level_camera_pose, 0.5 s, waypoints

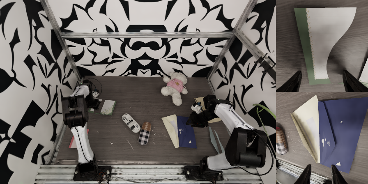R 331 795 376, -40 92 4, 91 40 -11, 32. L -330 887 548, -6 100 4, 98 7 -20, 69. Camera 904, 1 78 62, 100 -1 0
R583699344460592504591540489032 L417722387494600504598507480069

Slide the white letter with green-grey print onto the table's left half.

R583699344460592505591540489032 L409722368491600502597510478070
